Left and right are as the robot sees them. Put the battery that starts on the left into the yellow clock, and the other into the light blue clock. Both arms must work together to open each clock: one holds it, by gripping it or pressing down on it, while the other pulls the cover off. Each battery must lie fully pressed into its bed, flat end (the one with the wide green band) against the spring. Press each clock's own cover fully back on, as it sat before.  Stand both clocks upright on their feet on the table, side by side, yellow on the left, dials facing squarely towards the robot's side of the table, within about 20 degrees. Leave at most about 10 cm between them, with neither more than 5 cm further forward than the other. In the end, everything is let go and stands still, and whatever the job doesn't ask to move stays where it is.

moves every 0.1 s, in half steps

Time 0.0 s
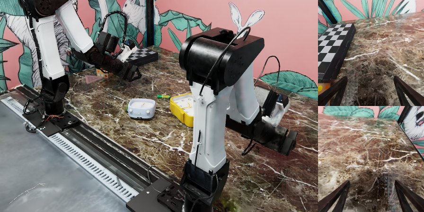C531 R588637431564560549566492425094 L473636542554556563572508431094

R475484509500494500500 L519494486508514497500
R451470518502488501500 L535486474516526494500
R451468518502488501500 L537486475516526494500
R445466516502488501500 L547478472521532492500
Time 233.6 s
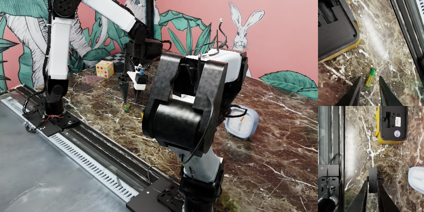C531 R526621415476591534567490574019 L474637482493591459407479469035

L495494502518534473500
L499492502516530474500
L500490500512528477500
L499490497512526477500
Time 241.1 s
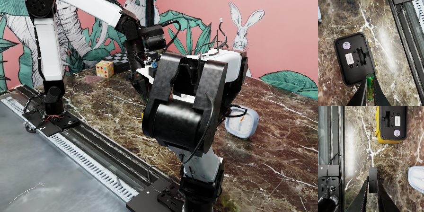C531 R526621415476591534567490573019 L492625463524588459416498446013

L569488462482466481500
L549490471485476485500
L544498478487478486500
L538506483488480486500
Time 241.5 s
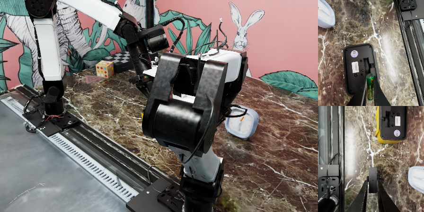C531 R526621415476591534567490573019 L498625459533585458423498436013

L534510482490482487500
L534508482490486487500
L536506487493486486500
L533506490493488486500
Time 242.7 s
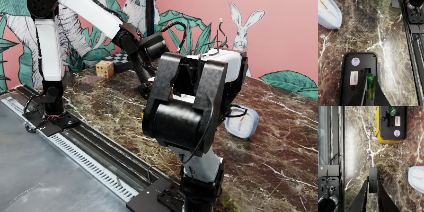C531 R526621415476591534567490573019 L503628455542580457432496427013

L511498500501498492500
L510496502502500494500
L508494501
L504496502
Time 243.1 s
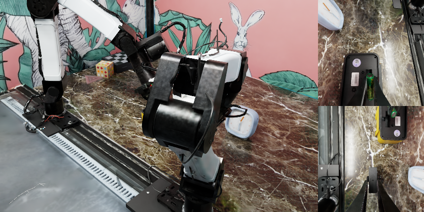C531 R526621415476591534567490573019 L504629455543579458433497426013

L504496502
L502496501
hold
hold
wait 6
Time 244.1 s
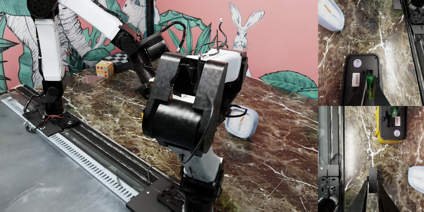C531 R526621415476591534567490573019 L504628455544579458432498426013

hold
hold
hold
L502510501498498499500
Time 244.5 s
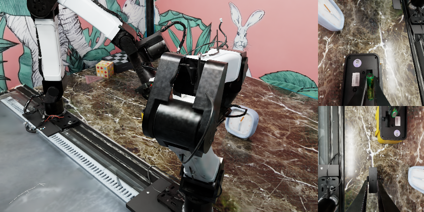C531 R526621415476591534567490573019 L504628455544579458432498426013

L504518500
L506528501
L504538500498496499500
L494544504
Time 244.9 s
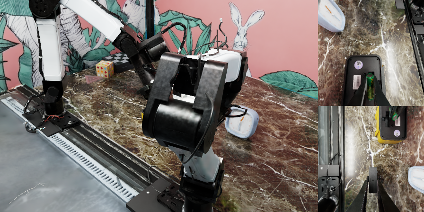C531 R526621415476591534567490573019 L506630455545579458432499426013

L489542506
L491532507
L495526502
L497524503
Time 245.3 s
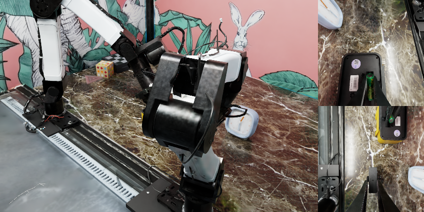C531 R526621415476591534567490573019 L505632455545578458432500426013

L494524504
L492524503
L492522503
L492520503498498504514
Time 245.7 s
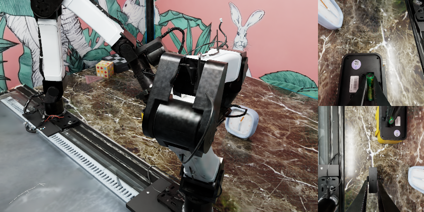C531 R526621415476591534567490573019 L505633455546578458432500426015

L492520503498498504508
L492516503
L495510502
hold
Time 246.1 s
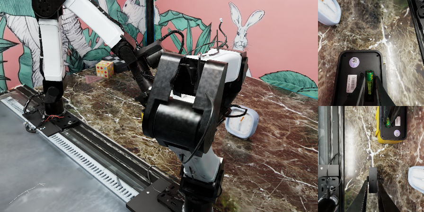C531 R526621415476591534567490573019 L504635455545579458433499426022

hold
hold
L502492496
L502482494
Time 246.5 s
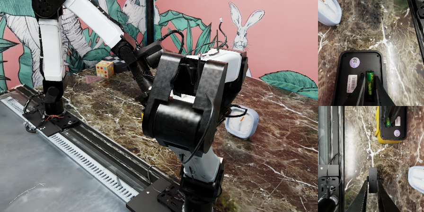C531 R526621415476591534567490573019 L504635455545579458433499426022

L506474492
L509464489
L512464492509500508500
L509470495520500519500
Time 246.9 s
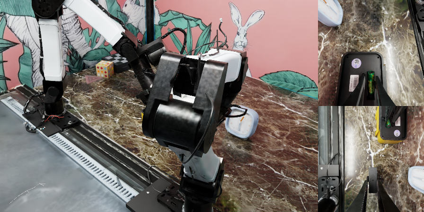C531 R526621415476591534567490573019 L506632455544580459434498425022

L502478496527500529500
L491496501532500538500
L479508508536498544500
L474508510538498544500
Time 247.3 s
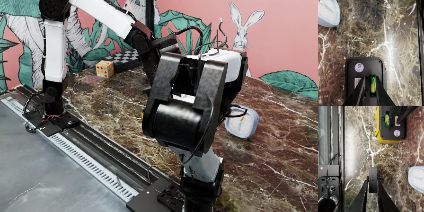C531 R526621415476591534567490573019 L509630454532590470433499426022

L473504512538498544500
L473500512538498543500
L470500513538498543500
L468498514539498545500
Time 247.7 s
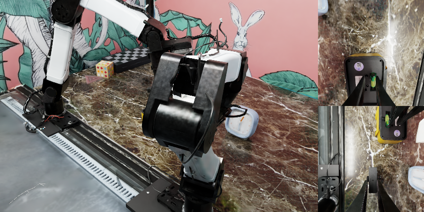C531 R526621415476591534567490573019 L509631454516598484433499426022

L468498514531498535500
L468496514522498525500
L468494514513500516500
L476492511509500510500
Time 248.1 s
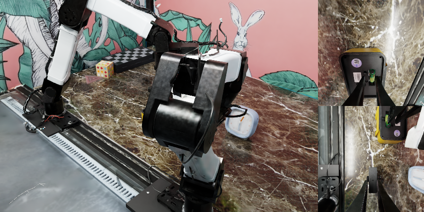C531 R526621415476591534567490573019 L507631455506600493434498425022

L486490507508500506500
L489490504507502505500
L492490503506502502500
L496492498
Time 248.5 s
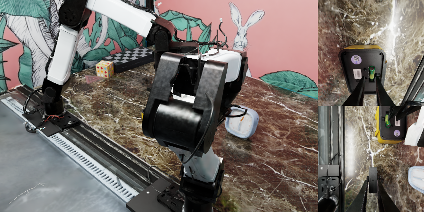C531 R526621415476591534567490573019 L506630455504600495434499425022

L498496499
L500496500
L503496499
L503498499
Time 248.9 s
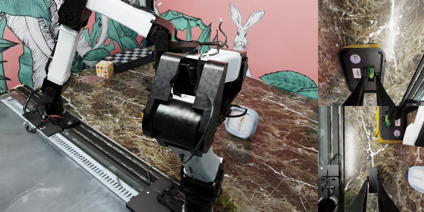C531 R526621415476591534567490573019 L505630455503600496433499426022

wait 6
L511500490498500499495
L519504482500498500495
L527508472500500500494
L526520470500498504494
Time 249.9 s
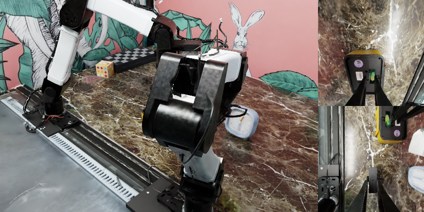C531 R526621415476591534567490573019 L509629452507600495432501426015

L512532483501498507494
L501536494501496507495
L495536502501496507495
L492540503501496507495
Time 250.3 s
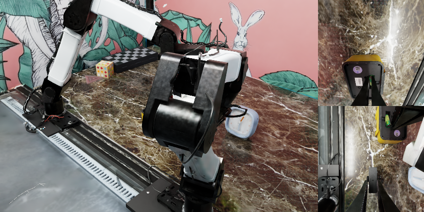C531 R526621415476591534567490573019 L511630450506600495432501426003

L490540502501496507495
L489536504501496507500
L487530505501496507500
L484528511501498507500
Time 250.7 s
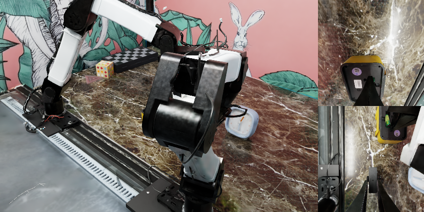C531 R526621415476591534567490573019 L511632450506600495433500426000

L479526513501498507507
L478522515501498507500
L479516513
L482510516
